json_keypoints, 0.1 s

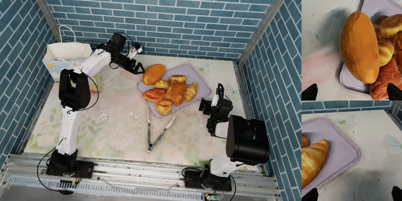R 383 -344 72, 89 -6 -45, -7 -100 1, 93. L 520 63 126, 29 -59 -76, -61 -72 32, 92. Camera -154 -47 884, 53 2 -85, 8 -100 2
{"right": {"points": [276.2, -336.1, 126.2, 387.0, -287.3, 71.9, 379.2, -400.4, 72.5]}, "left": {"points": [486.0, 133.1, 216.5, 486.0, 22.5, 143.7, 554.9, 103.3, 107.3]}}

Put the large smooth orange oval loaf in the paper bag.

{"right": {"points": [276.2, -336.1, 126.2, 387.1, -287.3, 72.0, 379.2, -400.4, 72.6]}, "left": {"points": [495.1, 133.7, 204.8, 488.7, 15.0, 145.8, 552.9, 92.0, 92.8]}}
